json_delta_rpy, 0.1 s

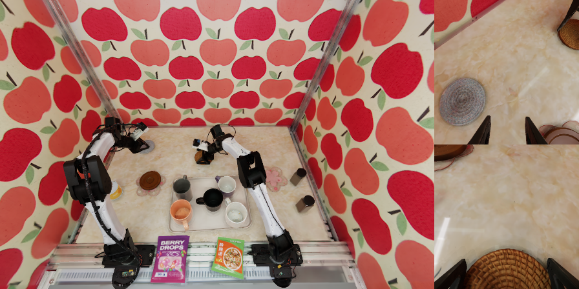R 491 46 19, -1 78 -63, 100 2 2, 92. L 485 319 129, 45 -48 -75, -70 -71 3, 37. Camera -126 -50 868, 64 -1 -77, -1 -100 1

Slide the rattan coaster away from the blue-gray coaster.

{"right": {"position": {"x": 3.3, "y": -7.6, "z": 0.0}, "rotation": {"roll": -0.1, "pitch": 0.3, "yaw": 0.0}, "grip": 1.00}, "left": {"position": {"x": -14.3, "y": -6.5, "z": 2.1}, "rotation": {"roll": 0.2, "pitch": 0.8, "yaw": 0.5}, "grip": 0.39}}
